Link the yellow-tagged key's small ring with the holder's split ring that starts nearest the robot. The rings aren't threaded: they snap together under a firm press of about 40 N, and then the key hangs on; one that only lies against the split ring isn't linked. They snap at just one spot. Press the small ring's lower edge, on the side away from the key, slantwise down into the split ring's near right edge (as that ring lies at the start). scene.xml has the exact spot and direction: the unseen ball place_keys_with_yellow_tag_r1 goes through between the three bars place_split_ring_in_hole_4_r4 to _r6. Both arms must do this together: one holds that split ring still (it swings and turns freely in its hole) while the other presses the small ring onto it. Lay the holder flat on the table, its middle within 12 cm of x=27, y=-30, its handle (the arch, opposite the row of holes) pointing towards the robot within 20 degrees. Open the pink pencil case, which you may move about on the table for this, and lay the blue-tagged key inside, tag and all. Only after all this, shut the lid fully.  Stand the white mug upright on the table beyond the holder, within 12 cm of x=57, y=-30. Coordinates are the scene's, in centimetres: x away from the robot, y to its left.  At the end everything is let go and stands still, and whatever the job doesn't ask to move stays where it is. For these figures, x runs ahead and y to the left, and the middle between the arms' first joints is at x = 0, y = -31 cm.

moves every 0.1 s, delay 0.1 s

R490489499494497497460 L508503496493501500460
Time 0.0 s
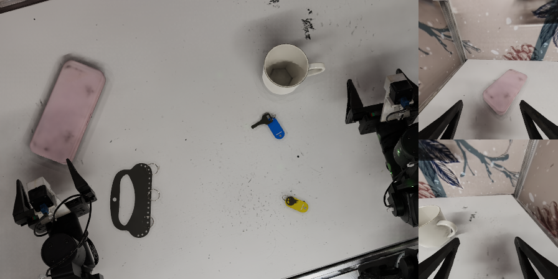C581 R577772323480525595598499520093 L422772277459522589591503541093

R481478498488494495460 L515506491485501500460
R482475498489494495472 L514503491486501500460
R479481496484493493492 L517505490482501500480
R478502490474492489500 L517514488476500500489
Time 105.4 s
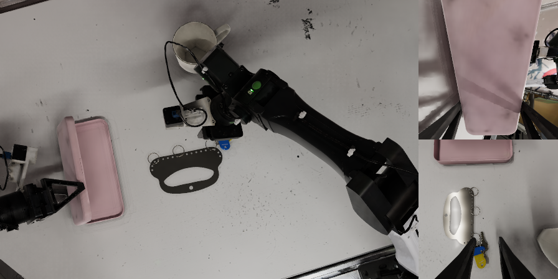C581 R494784300453587488479502598040 L435785269584544530543410512090

R504489501
R502498500
R501504499
R501504499
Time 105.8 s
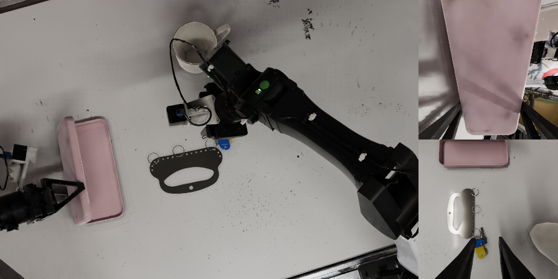C581 R495780301452587490479500598040 L435785269584544530543410512090

R500504499
R500504499
R499503499
R499503500
R499502500
R499502500
R499502500
R499502500
R499502500
R499502500
R499502500
R499502500
R499502500
hold
R500503500500508501495
R502504499501516503495
R504503499502524504500
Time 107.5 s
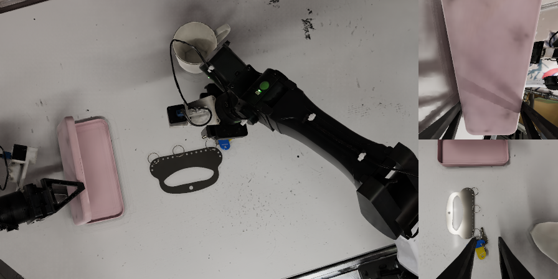C581 R496785300453588490484502599035 L435785269584544530543410512090

R502489503505528506500
R493475508509530510500
R490472511511531511500
R492477511510531511500
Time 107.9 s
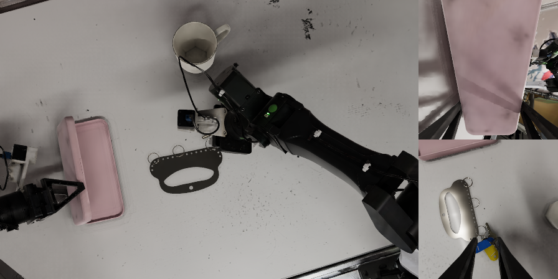C581 R500788297453588501505501600035 L435785269584544530543410512090

R495482511508532510500
R496483512508533510500
R497481512508533510500
R496479512509533511500
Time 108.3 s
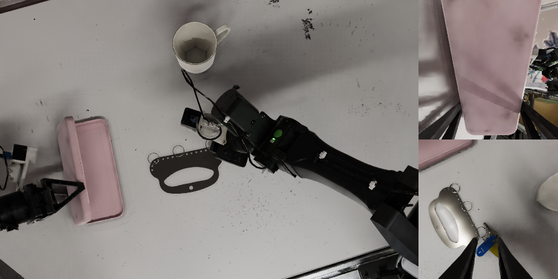C581 R501790297455587521536496593035 L435785269584544530543410512090

R497478512509533511500
R498478512509533511500
R499478512509534511500
R500479511509534511500
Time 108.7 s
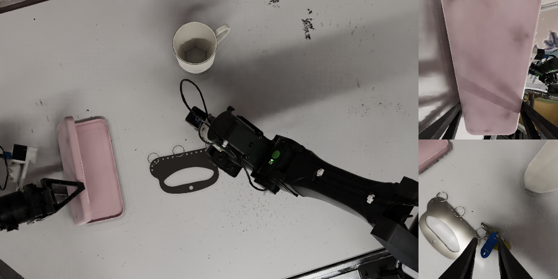C581 R501790296459585534557494582035 L435785269584544530543410512090

R501479511509534511500
R502480510510534511500
R503481510510534511500
R505484509509534510500
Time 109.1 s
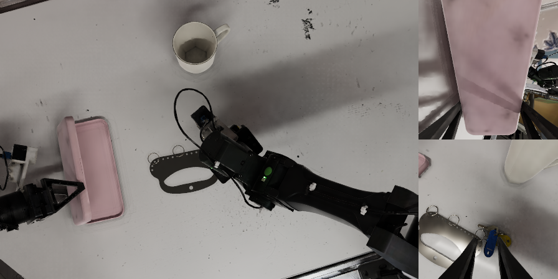C581 R502789296468581549578493563035 L435785269584544530543410512090

R506488509508534510500
R508491508508535508500
R507494508508535507500
R507496507507527506500
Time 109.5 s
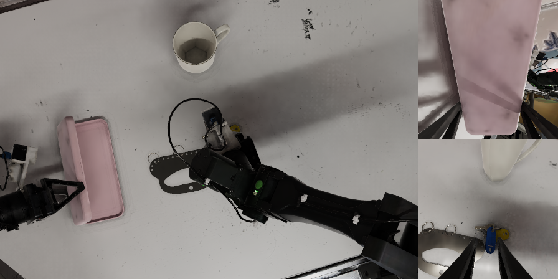C581 R503788296481576562594496534035 L435785269584544530543410512090

R508497506506520504500
R509498506505514503500
R507500505505511502500
R506501503505509501500
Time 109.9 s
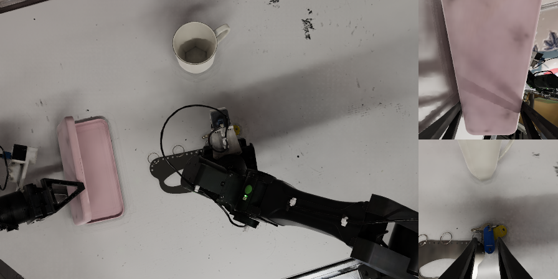C581 R505790296487575565598499521035 L435785269584544530543410512090

R505501502505507501500
R505500502504506500500
R505499503504505500500
R505499504504504499500
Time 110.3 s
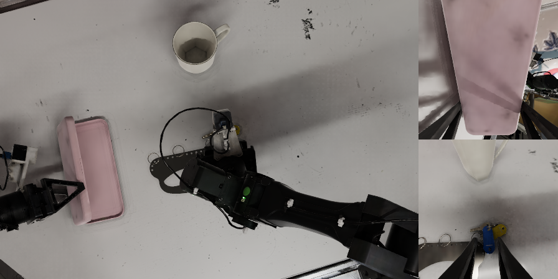C581 R505790296488574566598500517035 L435785269584544530543410512090

R504499503504503499500
R504499503504503499500
R504499502503502499500
R502499502
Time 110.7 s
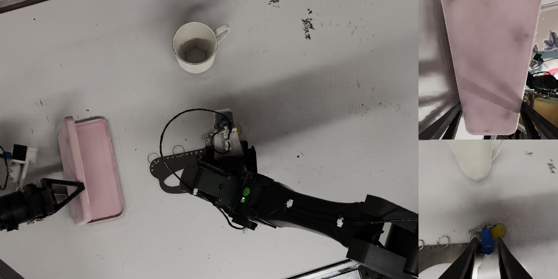C581 R506790296490573568599499516035 L435785269584544530543410512090

R501499502
hold
hold
hold
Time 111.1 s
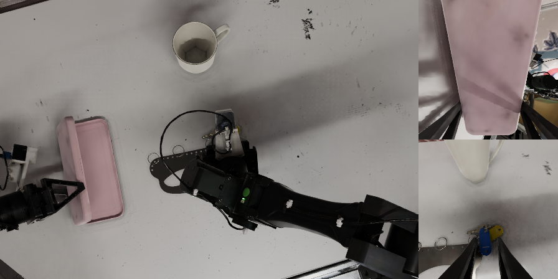C581 R507790296491572569599498514035 L435785269584544530543410512090

hold
R499502499498499507500
R500505499495499514500
R499506498493498520500
R492497499492497527500
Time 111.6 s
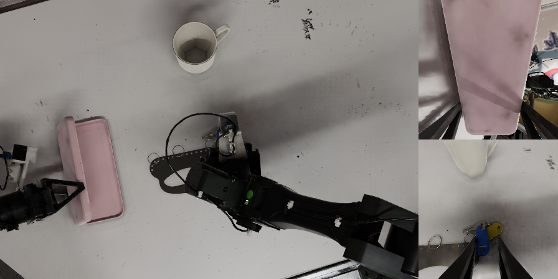C581 R510796295489574567599501515035 L435785269584544530543410512090

R484487501494497528500
R478483501496497525500
R477484500497497520500
R480487498498497515500
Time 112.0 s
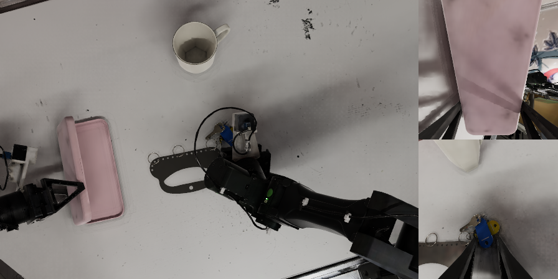C581 R509798295476574563597519515035 L435785269584544530543410512090

R484491497498498511500
R487493497498498508500
R489494497498498507500
R491494498498498506500
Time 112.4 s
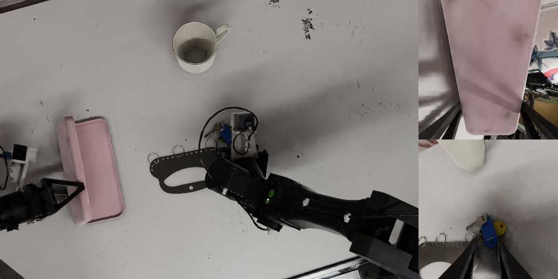C581 R508797295473573563596524514035 L435785269584544530543410512090

R492494498498498505500
R492495498498498505500
R492494498498497505500
R492494498499497505500
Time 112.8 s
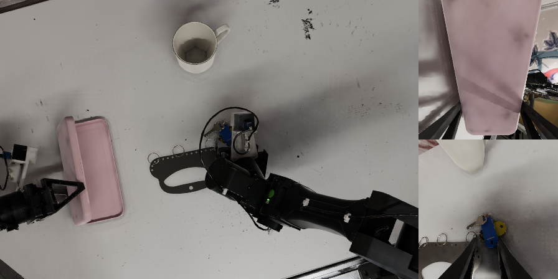C581 R507797295472573563596525514035 L435785269584544530543410512090

R493495498499498504500
R494494498499498503500
R496494499
R497495500
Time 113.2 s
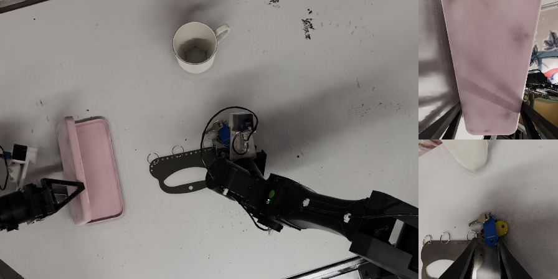C581 R506797294470573562595527515035 L435785269584544530543410512090

R498495500
R499495501
R499495501
R500496501
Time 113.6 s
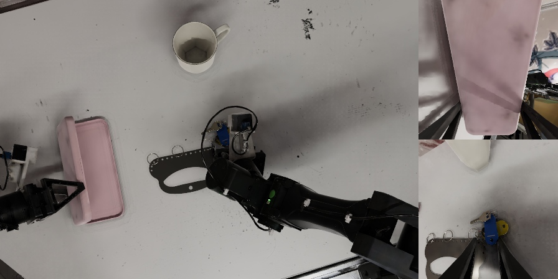C581 R505797294468573560594529516035 L435785269584544530543410512090

R501498501
R501500502
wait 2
R503499497
R506497492
R506489493
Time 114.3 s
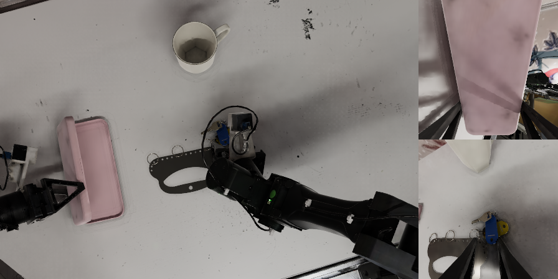C581 R505795294467572561594529516035 L435785269584544530543410512090

R507483495
R505485500503500493500
R505491504506498487500
R502497507508496481500
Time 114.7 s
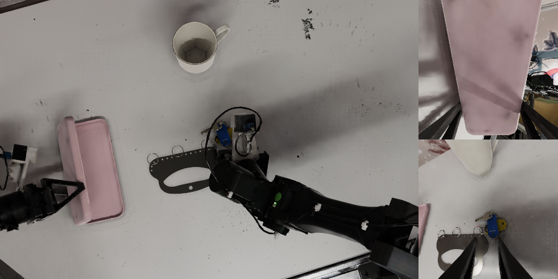C581 R506790293468572562595527517035 L435785269584544530543410512090

R502501508510494478500
R504507510511494474500
R506514509511493472500
R508517509510493470500
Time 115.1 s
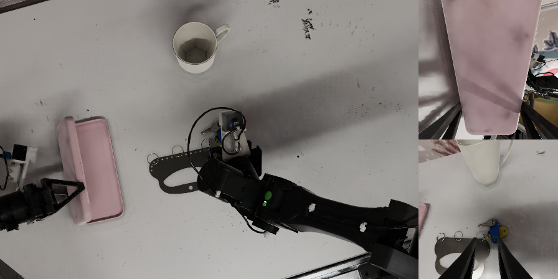C581 R504787296475570567596510525035 L435785269584544530543410512090

R508515509511493470500
R506514509509495476500
R506516508507496481500
R506518507505498485500
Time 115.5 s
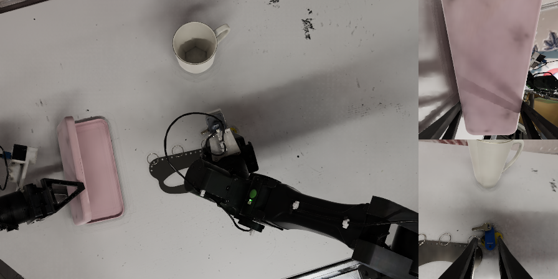C581 R504788298484568571595491530035 L435785269584544530543410512090

R506516505503499489500
R504513504502500492500
R504510503502500494500
R503510503502501495500
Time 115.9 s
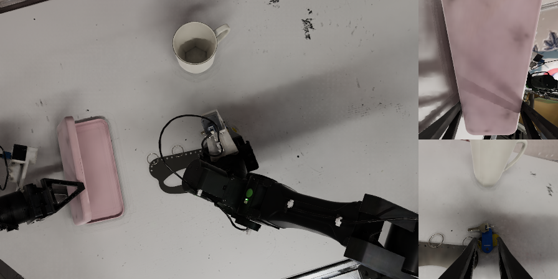C581 R505790298487568572593484532035 L435785269584544530543410512090

R504510503501501495500
R503510503501501495500
R503509502501501496500
R502506501501500497500
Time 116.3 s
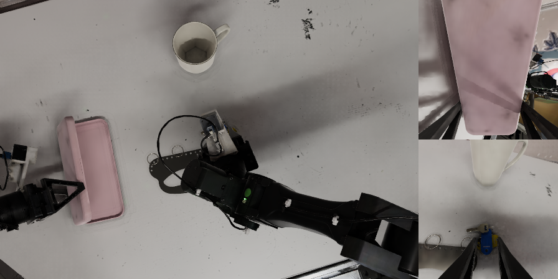C581 R505791299488567573593482532035 L435785269584544530543410512090

R502502501
hold
hold
hold
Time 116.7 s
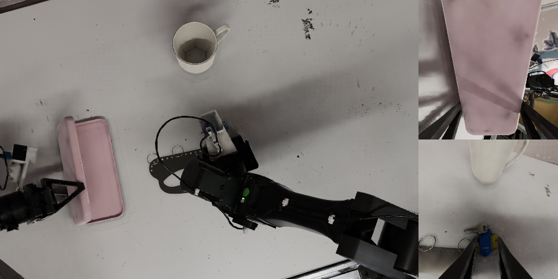C581 R505792299490567574593479532035 L435785269584544530543410512090

R500503498
R501506496499500501500
R501508495
R502508495
R503511494
R504512494498500500500
R504514494
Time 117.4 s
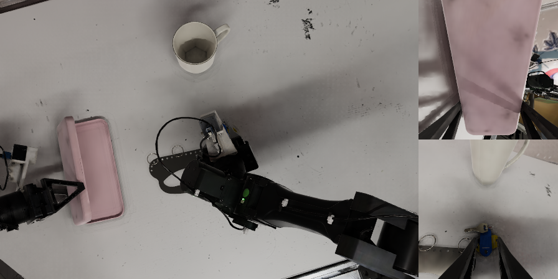C581 R505793299490567574592479532035 L435785269584544530543410512090

R504514494
R503512494
R503509495
R502507496
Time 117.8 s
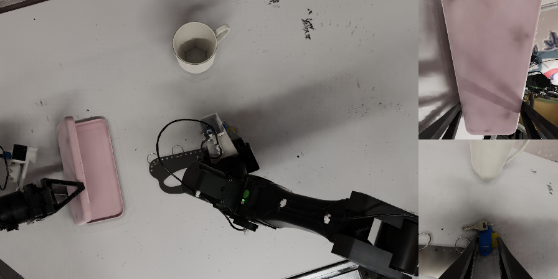C581 R506795298490567573592478532035 L435785269584544530543410512090

R502506496
R502506496
R502506496
R502506496
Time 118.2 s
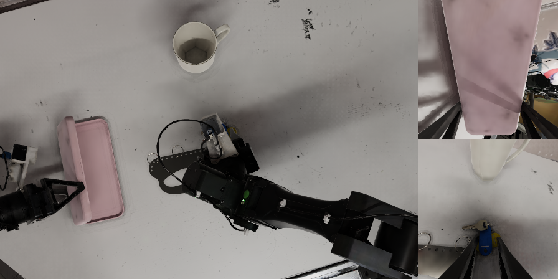C581 R506795298490567573592479532035 L435785269584544530543410512090

R501504497
R499502498
R499502498
R499502499
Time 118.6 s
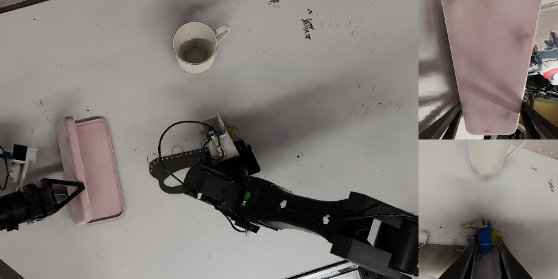C581 R507796298490567573593480531035 L435785269584544530543410512090

R499502499
hold
R499502499
R499502498
R499502498
R499502499
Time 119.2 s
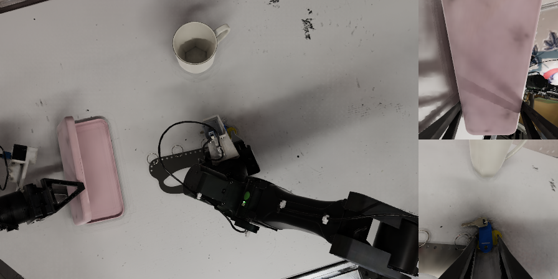C581 R506796297490568573593480532035 L435785269584544530543410512090

R499503499
R499503499
R499503499
R500502499
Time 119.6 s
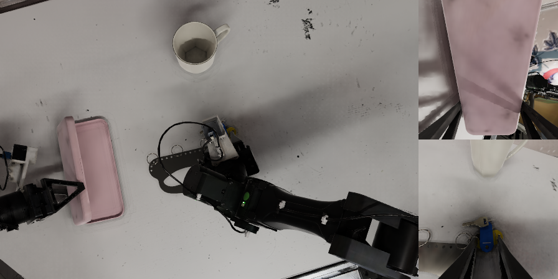C581 R506797297489568573593481532035 L435785269584544530543410512090

R500502499
R500502499
R500502499
R500502499
R500500500500500500500
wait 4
R501499499
R501499498
R501499498
R501499498
R502498499
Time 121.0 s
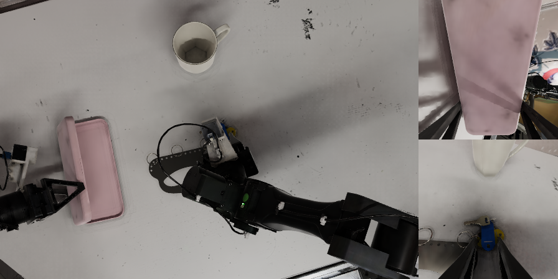C581 R505797296489568573593481532035 L435785269584544530543410512090

R502499500
R502498500
R502498500
R502498500
R502498500
R502498500
R502498500
R502499500
R502499500
R502499500
R502499500
R502499500
R502499500
R502499500
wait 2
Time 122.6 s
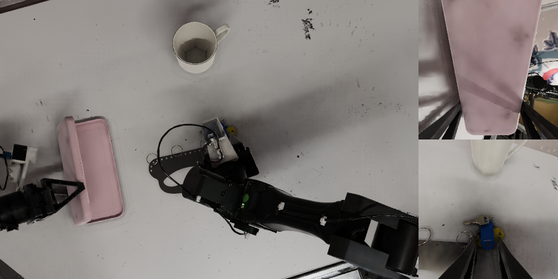C581 R506797296489568573593481532035 L435785269584544530543410512090

hold
hold
hold
R499498500
R499498500
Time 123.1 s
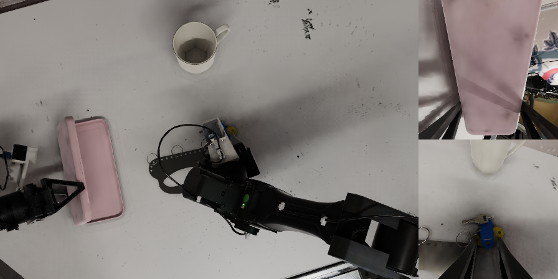C581 R506797296490568573593480532035 L435785269584544530543410512090

R498498500
R498498501
R497498501
R497498501
R497498501500499501491
R497498501500499500491
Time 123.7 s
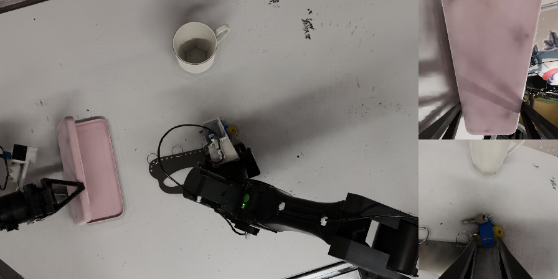C581 R507797296490568573593480532033 L435785269584544530543410512090

R498498501500500500495
R498498501
R498498501
R497497501
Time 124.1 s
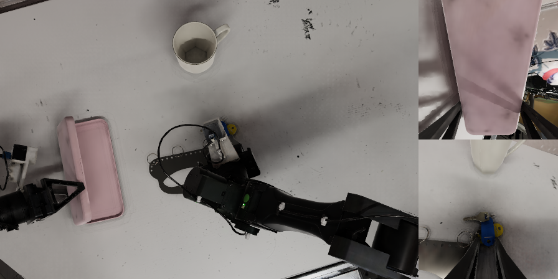C581 R507797296490568572593480532027 L435785269584544530543410512090

R497497502501500501491
R497497502501500501491
R497498501501500501494
R497498502
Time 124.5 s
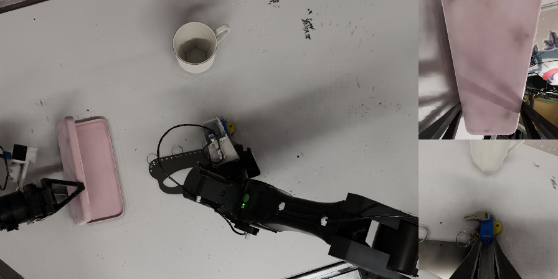C581 R507797296490569572592479532020 L435785269584544530543410512090

R497498501
R498499501
hold
hold
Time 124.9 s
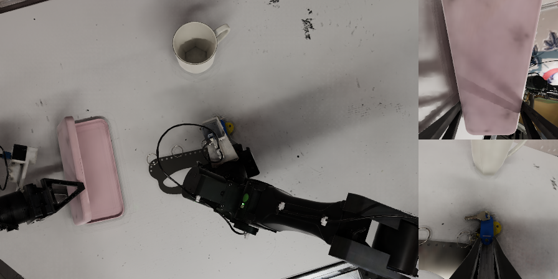C581 R506797296490568572593480532020 L435785269584544530543410512090

hold
hold
hold
hold
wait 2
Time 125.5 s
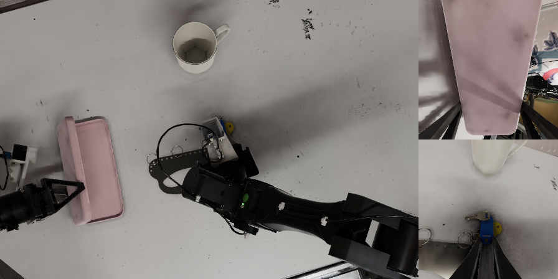C581 R506796296489568573593480532020 L435785269584544530543410512090

R501499501
R501497501
R501495502
R500493502
R500493502
R501494502
R502495501
R503496501
R503496501
R503496501
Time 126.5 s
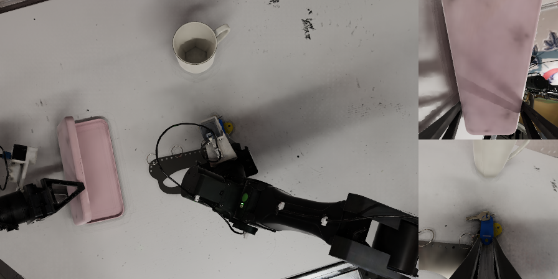C581 R505796296489568573593480532020 L435785269584544530543410512090

R502496500
R501496500
R500496501
R500497501
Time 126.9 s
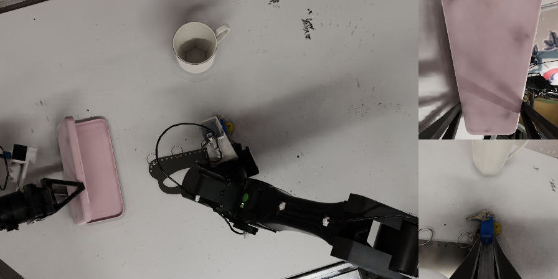C581 R506795296490568572592480532020 L435785269584544530543410512090

hold
hold
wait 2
R498494503500501505500
R497488505500501510500
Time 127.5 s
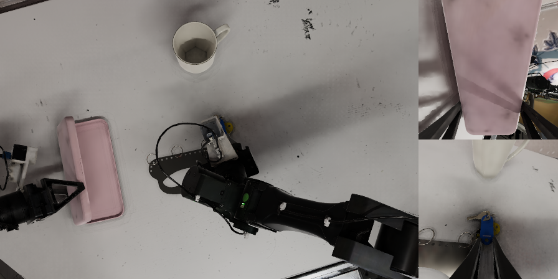C581 R506795296489568572592480532020 L435785269584544530543410512090

R495482507499502514500
R495482508498502516500
R494485507497498514500
R492489504496493511500
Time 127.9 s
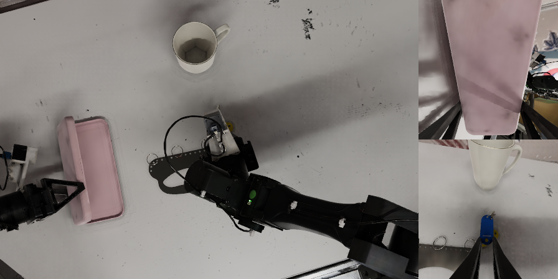C581 R504786300482565574595491530020 L435785269584544530543410512090

R488487502496484507500
R484484502497477505500
R480483500498472503500
R476483498499470502500
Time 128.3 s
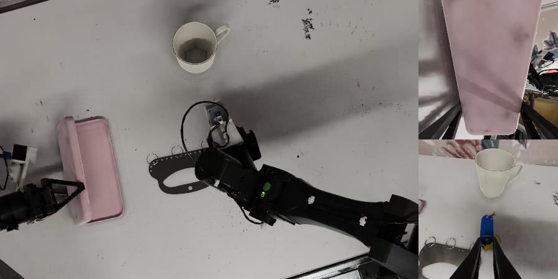C581 R502780302471565570591497541020 L435785269584544530543410512090

R473489494499468501500
R471492492499467501500
R468493491499466502500
R466490491499466504500
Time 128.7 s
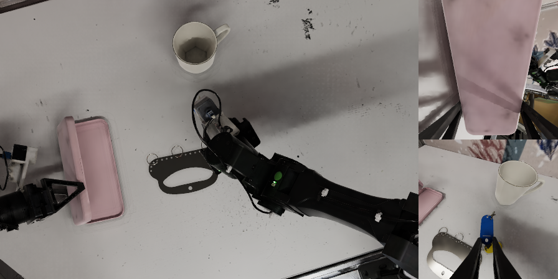C581 R498778302456567560578496563020 L435785269584544530543410512090

R462488490500466505500
R461491489500466505500
R462497487499466504500
R465505486498466502500
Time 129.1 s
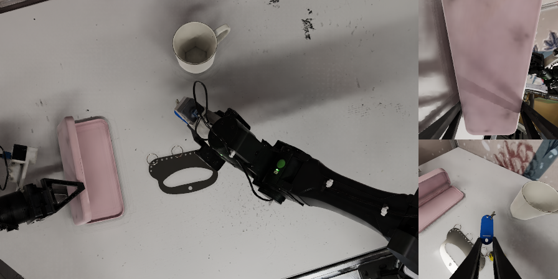C581 R488771301437564544555496584020 L435785269584544530543410512090

R468513484497466500500
R470516483497466499500
R470515482497466499500
R471513481496466500500
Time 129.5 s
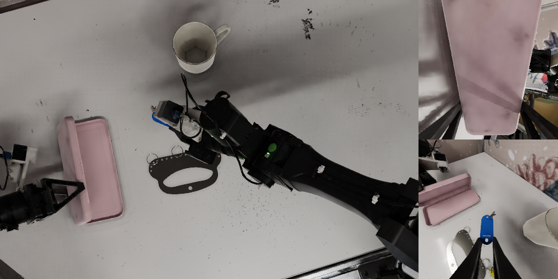C581 R481770299428564528533496594020 L435785269584544530543410512090

R480514483496474500500
R483515483495476499500
R486517483495477499500
R483516485495477499500
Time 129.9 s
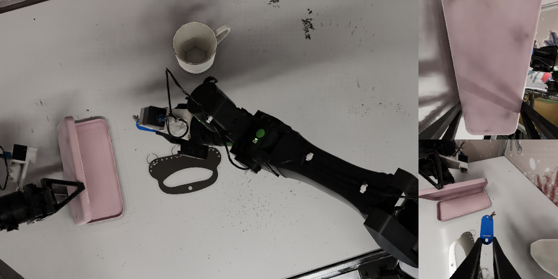C581 R474769297424564510509495599020 L435785269584544530543410512090

R489518487495482499500
R492518487494484499500
R493518487494485499500
R490517488494484499500
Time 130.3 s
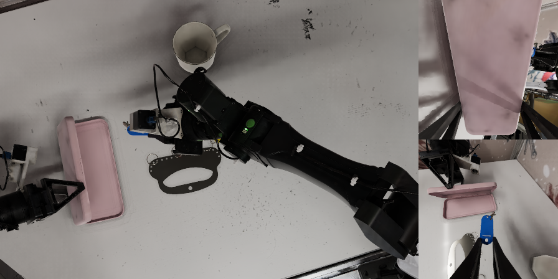C581 R471769296424565502497494600020 L435785269584544530543410512090

R489517488494484499500
R490518488494484499500
R494519488494487499500
R498520488493490499500
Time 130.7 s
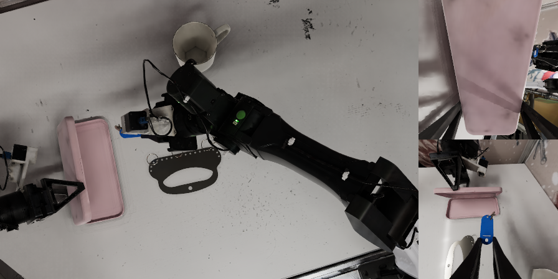C581 R467768295424565494486493599020 L435785269584544530543410512090

R500520489493493499500
R499519491493494500500
R498518493493495500500
R498518493494495500500
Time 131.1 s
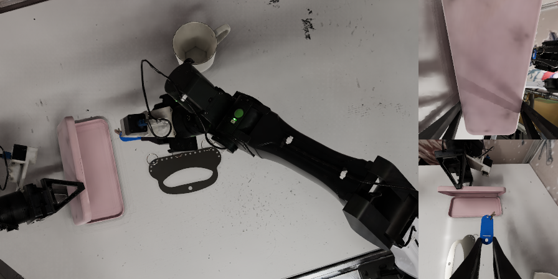C581 R468769294425565491483494598020 L435785269584544530543410512090

R498516494494496500500
R499509495496497500500
R499500496498498501500
R499496498
